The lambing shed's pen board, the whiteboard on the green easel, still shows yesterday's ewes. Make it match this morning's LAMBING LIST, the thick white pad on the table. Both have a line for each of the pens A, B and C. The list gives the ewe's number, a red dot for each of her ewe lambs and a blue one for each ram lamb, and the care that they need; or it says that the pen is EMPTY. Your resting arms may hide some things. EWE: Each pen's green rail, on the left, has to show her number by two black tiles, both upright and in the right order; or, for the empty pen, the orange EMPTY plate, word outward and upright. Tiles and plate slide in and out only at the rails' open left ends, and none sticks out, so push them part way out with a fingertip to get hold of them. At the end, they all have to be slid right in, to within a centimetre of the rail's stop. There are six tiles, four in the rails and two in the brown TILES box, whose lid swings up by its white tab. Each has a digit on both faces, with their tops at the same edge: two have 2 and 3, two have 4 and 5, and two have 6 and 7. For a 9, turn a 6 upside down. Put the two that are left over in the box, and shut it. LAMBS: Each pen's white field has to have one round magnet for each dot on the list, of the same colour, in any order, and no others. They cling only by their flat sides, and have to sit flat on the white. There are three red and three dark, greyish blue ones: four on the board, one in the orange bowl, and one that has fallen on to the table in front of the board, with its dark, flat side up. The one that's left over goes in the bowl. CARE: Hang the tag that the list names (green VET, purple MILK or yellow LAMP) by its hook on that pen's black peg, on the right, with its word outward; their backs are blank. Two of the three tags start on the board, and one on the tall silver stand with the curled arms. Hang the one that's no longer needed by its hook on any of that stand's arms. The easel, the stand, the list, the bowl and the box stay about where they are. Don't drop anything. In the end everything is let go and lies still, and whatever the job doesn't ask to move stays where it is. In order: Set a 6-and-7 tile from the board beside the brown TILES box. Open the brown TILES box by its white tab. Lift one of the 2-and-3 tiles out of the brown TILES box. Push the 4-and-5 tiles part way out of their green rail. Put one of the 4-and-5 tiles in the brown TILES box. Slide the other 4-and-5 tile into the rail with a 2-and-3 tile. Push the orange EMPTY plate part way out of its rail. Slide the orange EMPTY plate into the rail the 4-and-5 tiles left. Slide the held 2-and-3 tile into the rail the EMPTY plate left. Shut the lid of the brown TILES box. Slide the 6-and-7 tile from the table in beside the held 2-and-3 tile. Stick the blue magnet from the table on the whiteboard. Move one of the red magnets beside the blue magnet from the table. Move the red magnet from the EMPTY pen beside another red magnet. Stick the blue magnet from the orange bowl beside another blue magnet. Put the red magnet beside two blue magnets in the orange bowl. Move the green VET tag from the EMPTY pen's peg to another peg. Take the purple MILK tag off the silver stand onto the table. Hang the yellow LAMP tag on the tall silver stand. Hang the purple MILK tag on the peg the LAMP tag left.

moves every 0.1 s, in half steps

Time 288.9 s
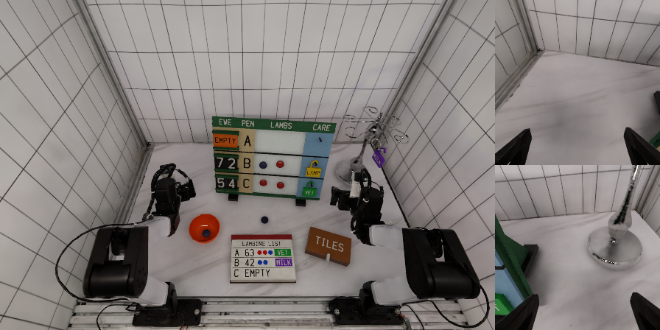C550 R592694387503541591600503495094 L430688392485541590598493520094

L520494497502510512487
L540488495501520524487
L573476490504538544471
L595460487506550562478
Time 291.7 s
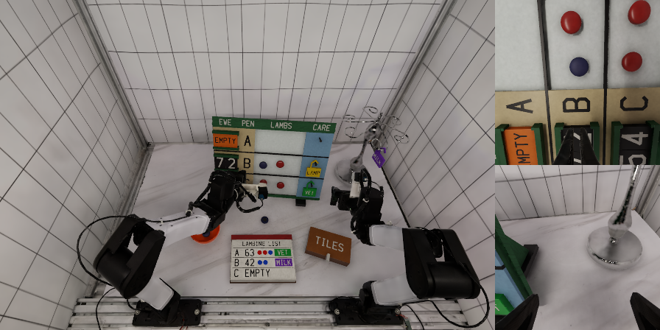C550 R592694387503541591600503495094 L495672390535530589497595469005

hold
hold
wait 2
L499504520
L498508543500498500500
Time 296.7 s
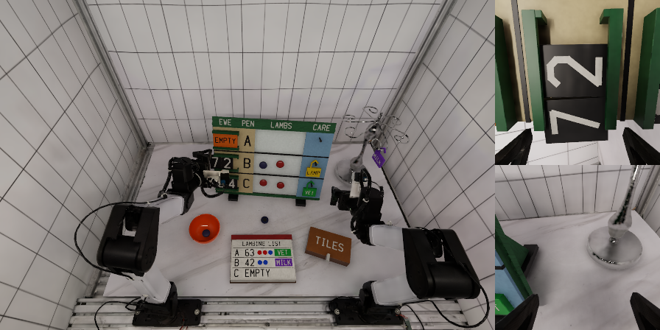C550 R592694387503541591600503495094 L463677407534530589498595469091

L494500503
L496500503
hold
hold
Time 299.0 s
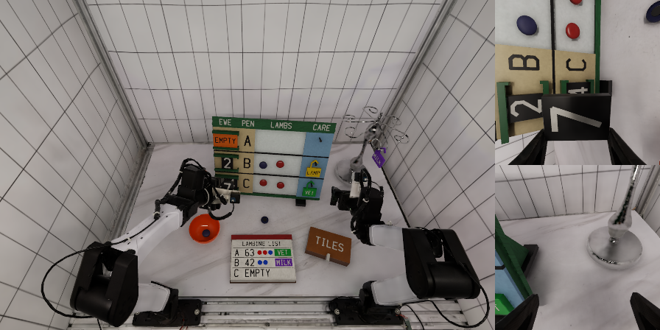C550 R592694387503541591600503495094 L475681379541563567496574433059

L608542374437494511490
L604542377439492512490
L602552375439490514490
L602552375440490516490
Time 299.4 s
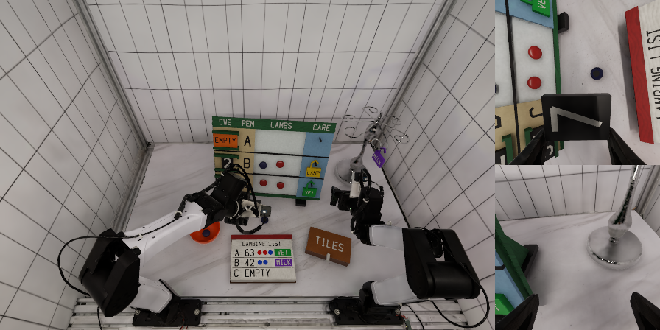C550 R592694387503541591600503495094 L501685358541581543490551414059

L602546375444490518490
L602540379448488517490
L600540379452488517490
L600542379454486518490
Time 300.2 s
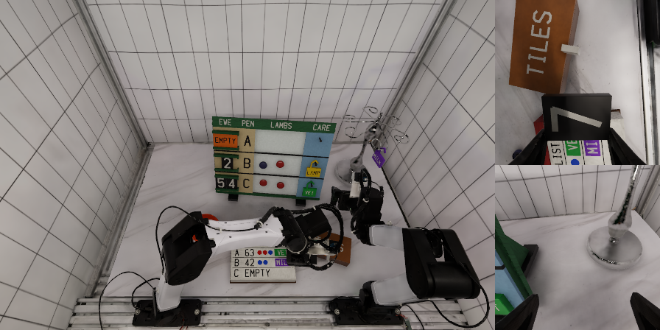C550 R592694387503541591600503495094 L546698324532594509490512401059

L567578426470484516490
L543586448478486513490
L508578471486490512490
L500566484491494507490
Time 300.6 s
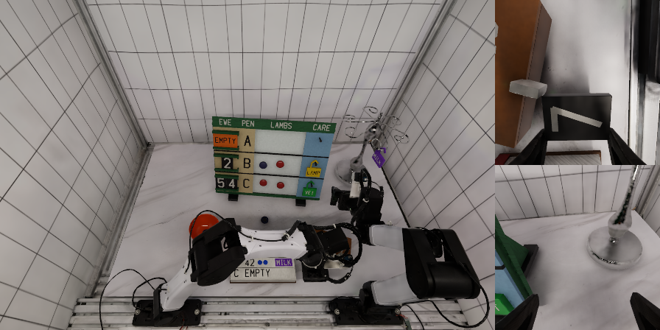C550 R592694387503541591600503495094 L554711317527596502496503400059

L497550490494498503490
L491552491495502505490
L489544491497502506490
L485536492497502506490
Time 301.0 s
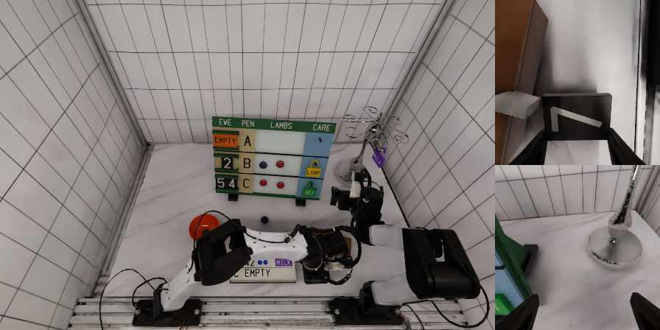C550 R592694387503541591600503495094 L556715317529596501497502400059

L481524493497502508490
L479520491497502508490
L479518491497502508490
L477518491497502510490
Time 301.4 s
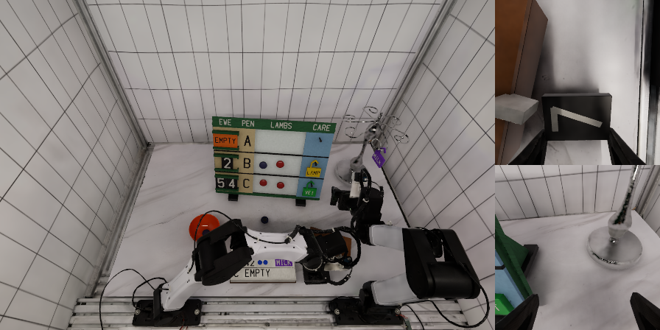C550 R592694387503541591600503495094 L556716317529596501498502400059

L479516491497502510490
L483510494497502508490
L485510494497502506490
L487508494497502506490
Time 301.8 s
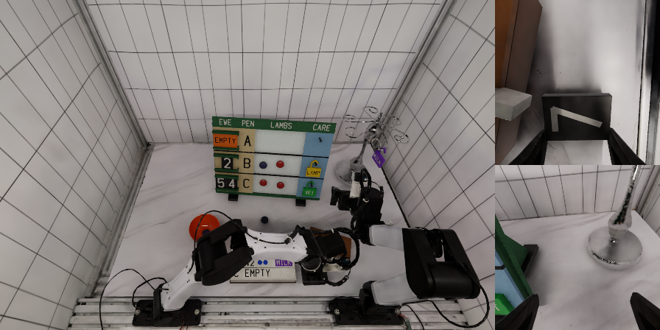C550 R592694387503541591600503495094 L554717316527596500498501400059

L491508495
L495504497
hold
L504498499
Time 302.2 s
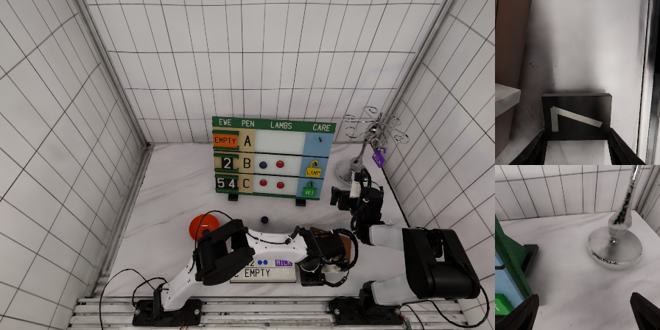C550 R592694387503541591600503495094 L553718316524597499497500400059

L504496501
L504496501
L504496501
L504496501
L505496503
L505496503
L504496501
L504496501
L504496501
L504496501
L504496501
hold
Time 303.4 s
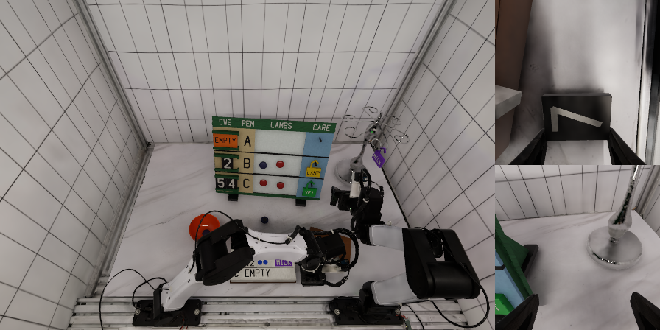C550 R592694387503541591600503495094 L553718316525597499497500400059

hold
hold
hold
L500500500502500500518
L500500500502500500518
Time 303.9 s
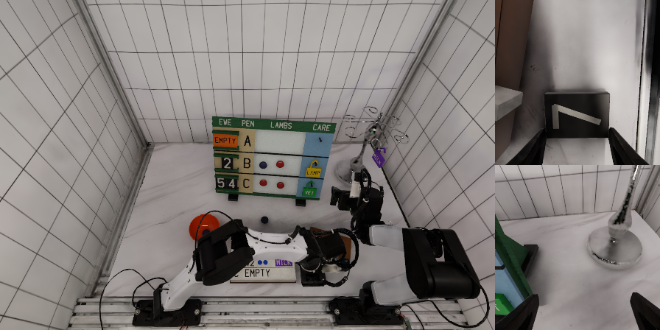C550 R592694387503541591600503495094 L553718316525597499497500400068

L500500500502500500514
hold
hold
hold
R487502478490504503491 L496474501
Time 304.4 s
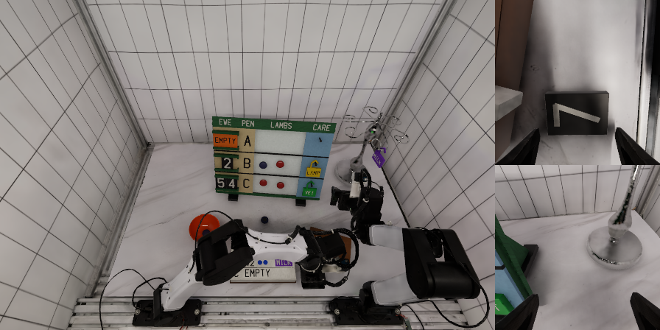C550 R592694387504541591600503495093 L553718316525597499497500400075

R474502455481508509491 L494450501
R459502423469514512486 L466418515500490500500
R454508399460520516491 L437386529500480498500
R457524381449526513485 L396378549499466496500
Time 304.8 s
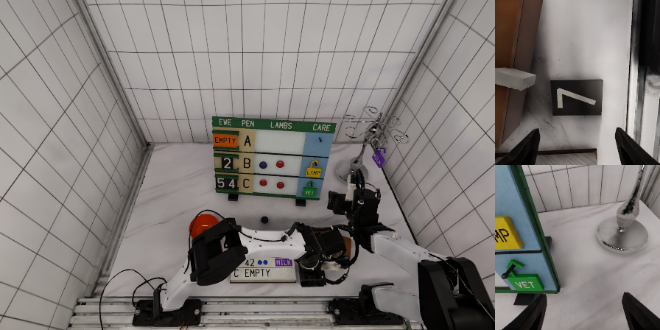C550 R583690377502549587599508493075 L550709317525597499499500400075

R464536370441528512489 L360392568500452498500
R469532363441530508484 L333428578500442502500
R472524354440532506490 L329452576499440504500
R474520344440530502487 L330464570501438504500
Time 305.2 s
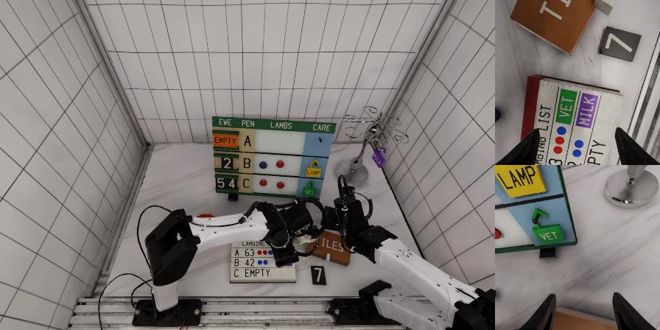C550 R572692358502570572598512485056 L526697329526596507526500403075

R482516337439530498492 L336462569502438500500
R489514334441530496495 L336460567506436497500
R495510335444530492500 L333462565506436497500
R507522358450530489500 L333466563508436497500
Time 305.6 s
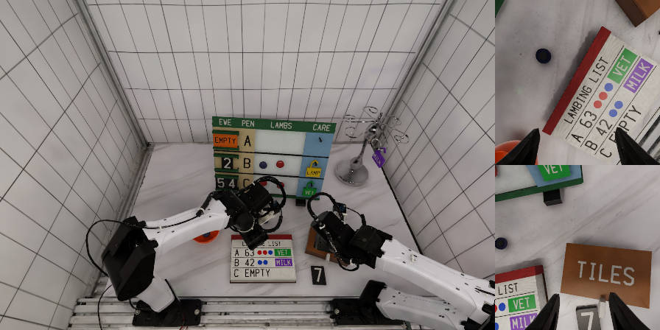C550 R563693337502585552598510481050 L504691340524596517552501415075

R516534379456530486500 L333472559508436497500
R526542428470528488500 L332476555508434497500
R528540466483522492500 L331476552510434497500
R525528489493514495500 L333476549512434496500
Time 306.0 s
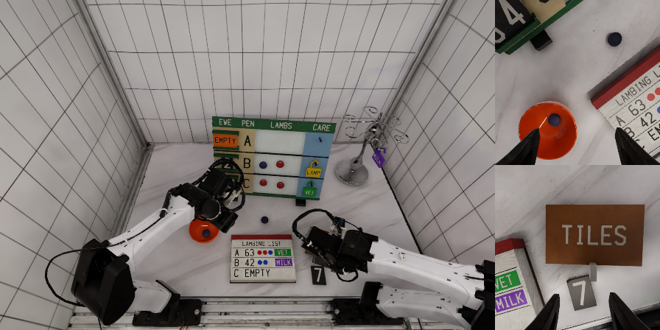C550 R563699324510592537595501470050 L475686354518593532582503443075

R521518493495508495500 L335476545512434496500
R512506496497504496500 L336476543513434494500
R512502496 L338476543513436492500
R512502496497504496500 L358478538515444492500
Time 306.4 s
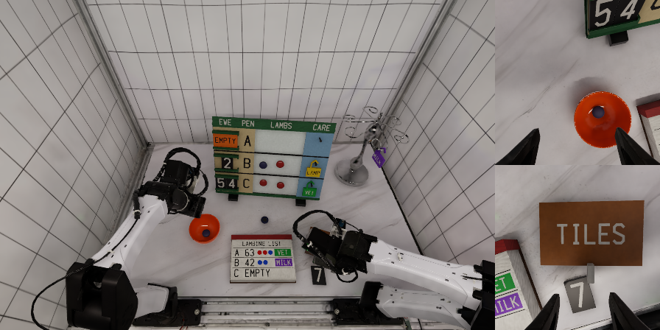C550 R563700324510593536595501469050 L450682361507591541596504473075

R514504496497504494500 L380478537517452490500
R514502496497502494500 L418476534517466490500
R512502496 L442476530515474492500
R508502497 L473480524513486494500
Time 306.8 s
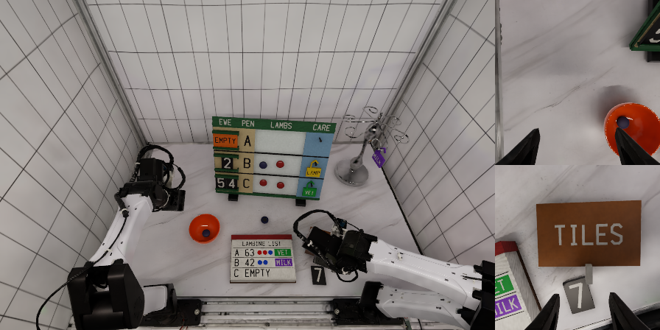C550 R564700324511593536595501468050 L433681365499589545600503497075

R506502497 L489480520511492494500
R504502497 L496482515509496495500
L498484512509496495500
L498484512510496497500
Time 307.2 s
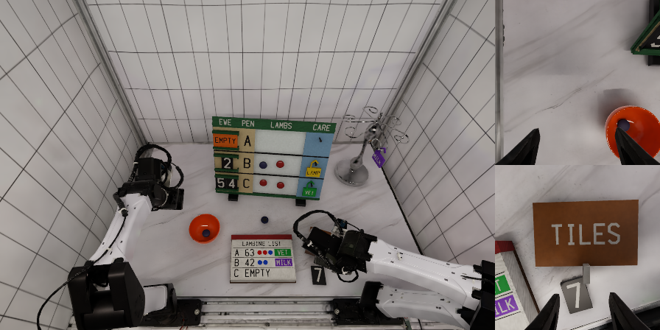C550 R564700324512593535595500467050 L432681366499589546600501498075

L498484512508496497500
L497486508508496497500
L497488506506498499500
L499492504
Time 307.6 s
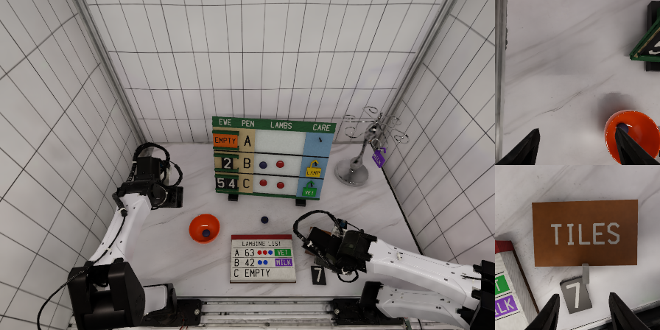C550 R564700323513593535595499467050 L431680367500587549600500500075

L500494500
L500494500
L500496498
L500496500
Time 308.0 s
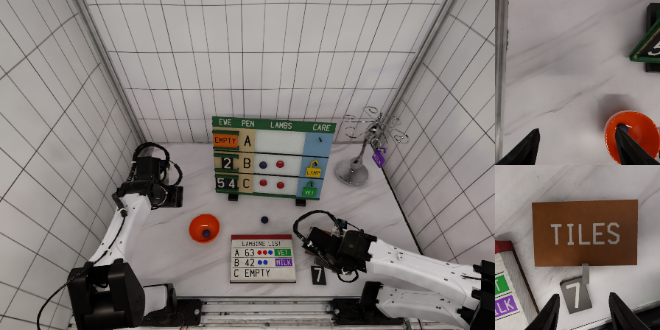C550 R564700323513593535595499467050 L431679368500587549600500500075

hold
hold
hold
R505516503
R507532505498498500500
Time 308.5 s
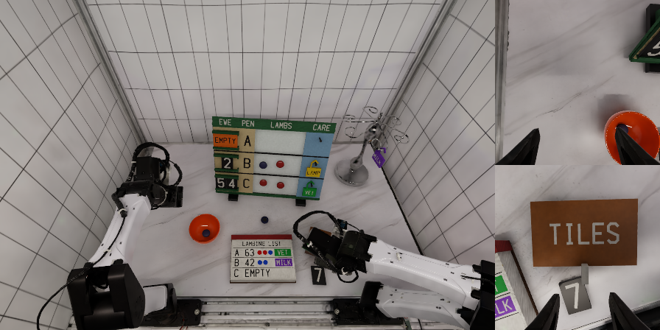C550 R565702323513593534594498467050 L431679368500587550600500500075

R507544509
R500542516
R493536519501494504500
R487532520503494506500
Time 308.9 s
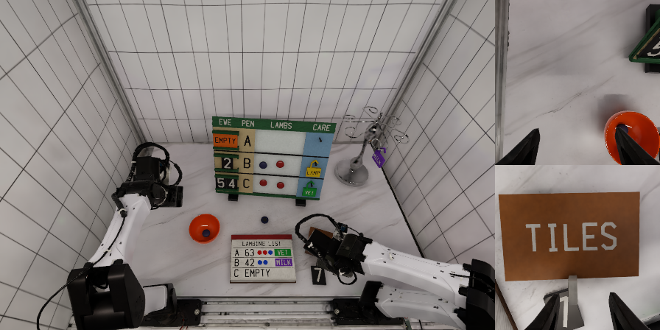C550 R568709324517593533594495467050 L431679368500587550600500500075

R484518516503494508500
R484508512503496508500
R485500510501496508473
R489498506501498506473
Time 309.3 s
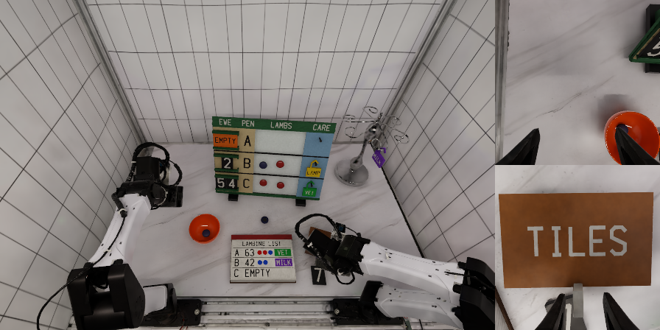C550 R568711325515593534595497468031 L431679368500587550600500500075

R490498503501498504486
R492498501
R492498501
R492498501
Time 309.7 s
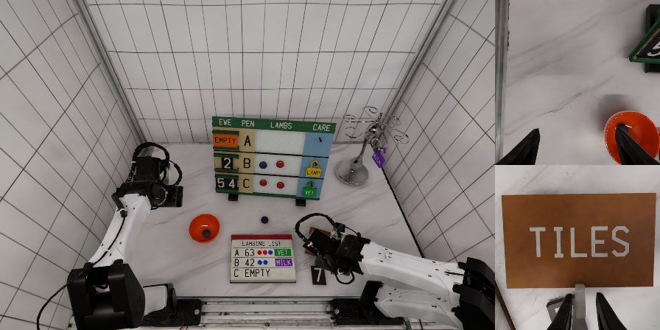C550 R567711326514593534595497468024 L431679368500587550600500500075

R494498501
R496498501
hold
hold
R498498502500500500495
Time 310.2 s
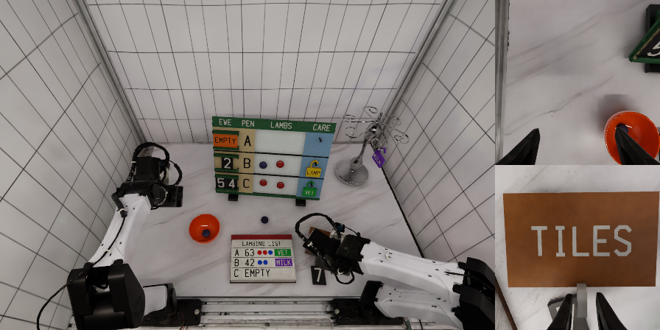C550 R567711325513593534595498468024 L431679368500587550600500500075

R498498502500500500495
R498498502500500500495
R498498502500500500495
R498498502500500502495
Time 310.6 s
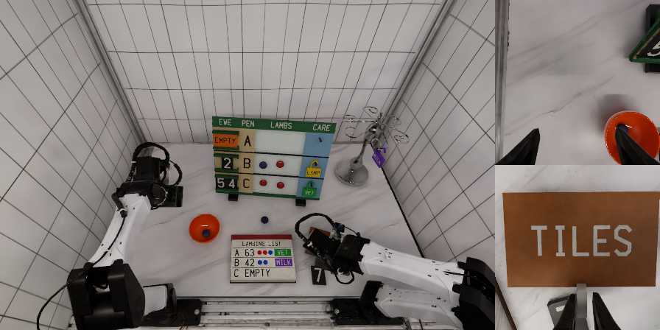C550 R567711325514593534595497469016 L431679368500587550600500500076

R498498502500500502495
R498498502500500502495
R498498502500500502495
R500498502500502500495
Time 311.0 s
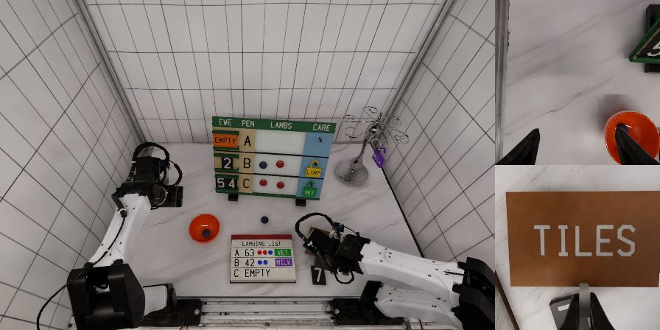C550 R566711326512593533595498469009 L431679368500587550600500500076

R502498500500502500495
R502498500502500498495
R502498500502500498495
R503472506498500500509
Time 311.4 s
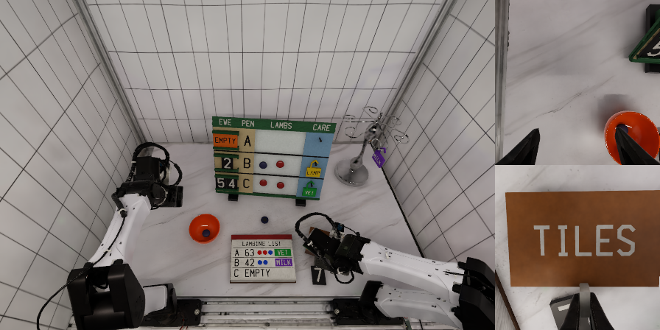C550 R566711326512594533595499469009 L431679368500587550600500500076

R506446511496500501500
R510418527492500501500
R515406538490496501500
R522410556488496502500
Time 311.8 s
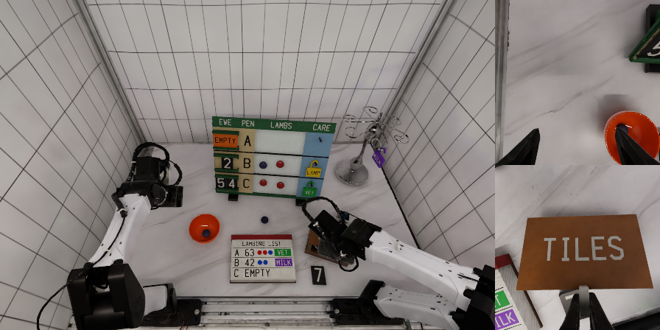C550 R568698331511595529594500465009 L431679368500587550600500500076

R525420563486492502500
R527442575484490500500
R527456581484488500500
R528474589484488502500
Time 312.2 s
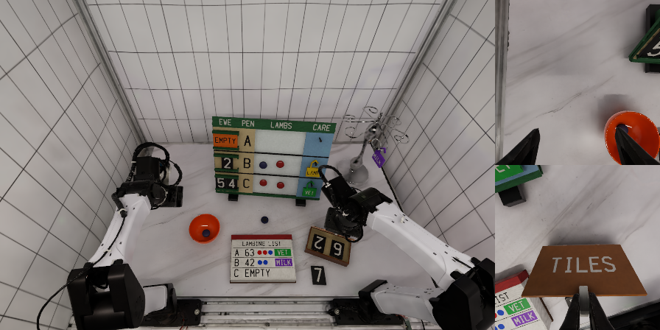C550 R573687344510597521593498464009 L431679368500587550600500500076

R527488595486488502500
R526508597488488504500
R526522597490488503500
R517530580495490505500
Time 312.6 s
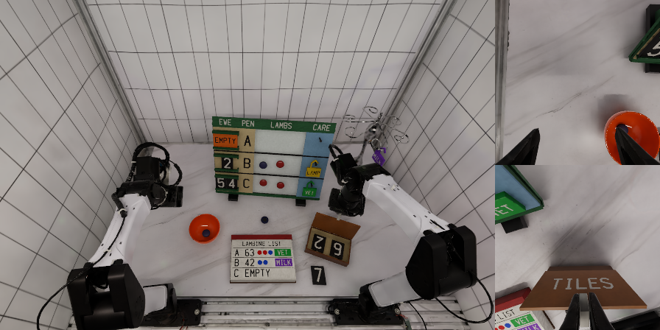C550 R578687359508599514594497465009 L431679368500587550600500500076

R511532565499490504500
R502524540502492502500
R495516523502494502500
R492512513
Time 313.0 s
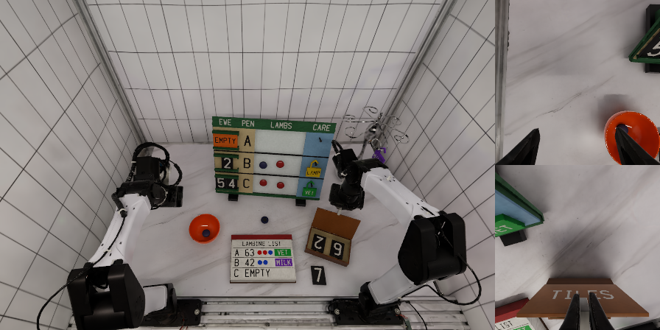C550 R580690364508599513594497467009 L431679368500587550600500500076

R492512513
R492510513
R492510513
R491510511
R491508509
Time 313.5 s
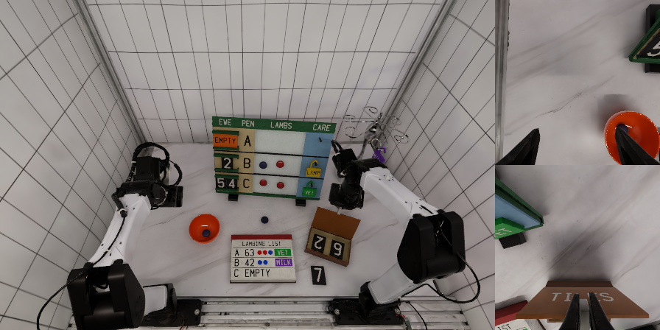C550 R581690365509599514595496468009 L431679368500587550600500500076

R493506505
R492504501
R492504501
R494504501
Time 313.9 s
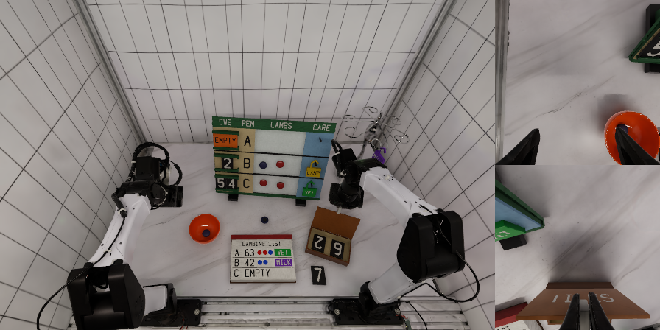C550 R581691365509599514595496468009 L431679368500587550600500500076

R494504499
R494504497
R495504497
R495504497
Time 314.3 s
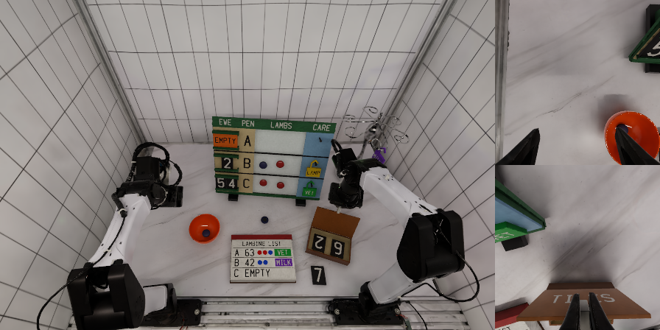C550 R580691366508599515595497468009 L431679368500587550600500500076

R495504495
R497504494
R497504494
R497504494496500503517
R497504494496500503517
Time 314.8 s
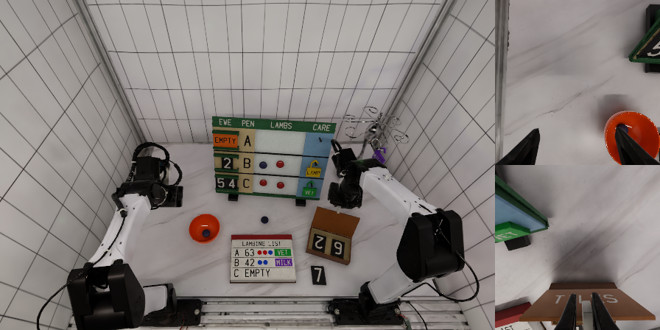C550 R579691366506599515595499469020 L431679368500587550600500500076

R501502494498500500510
R511496490
R513494492
R513492494
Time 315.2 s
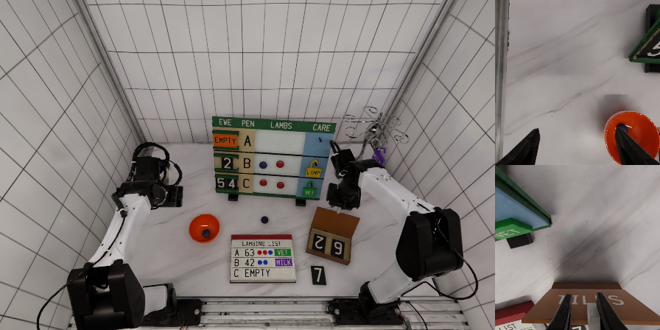C550 R578692366504599514595500469025 L431679368500587550600500500076

R509466489
R506440485
R489432453509504489509
R475434423518506483509
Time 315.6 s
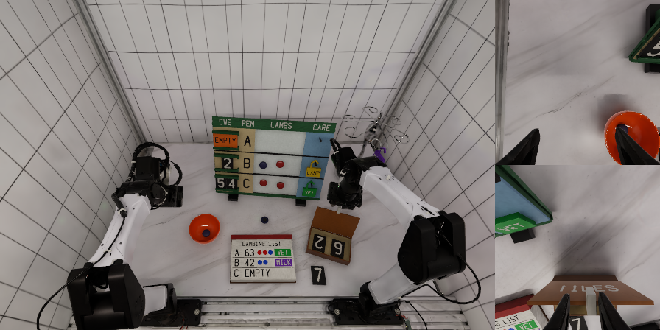C550 R576687363506599516595499470031 L431679368500587550600500500076

R455484391524508483518
R453536379524512483513
R455574395524516485514
R453580422533518489507
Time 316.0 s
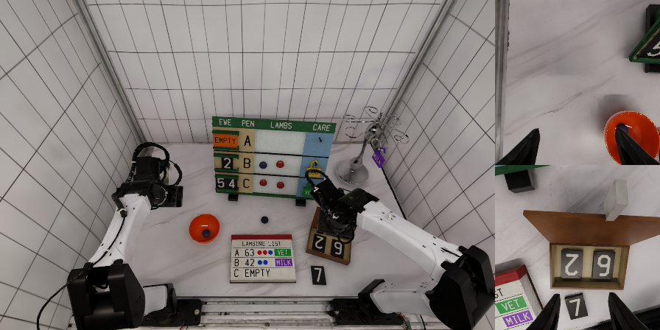C550 R566693340514596523596492475051 L431679368500587550600500500076

R460574459538518497500
R465572481539518505500
R482554515533518508500
R493540535527516506500
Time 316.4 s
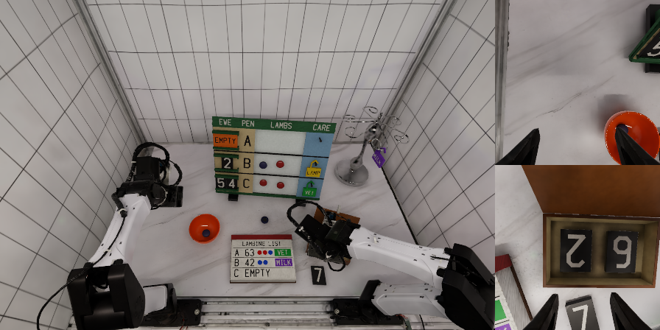C550 R562706332516594532596493473053 L431679368500587550600500500076

R494514541521512505500
R497504535516508502500
R501496524512506500500
R506496517510506499500
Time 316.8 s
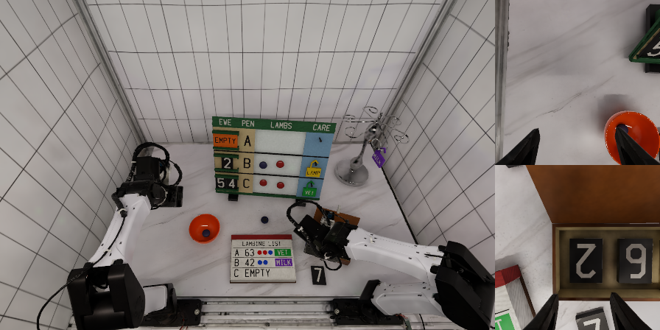C550 R560708335513592537595498470053 L431679368500587550600500500076

R510498513508506497500
R512498511505506495500
R509498509505504495500
R507498507
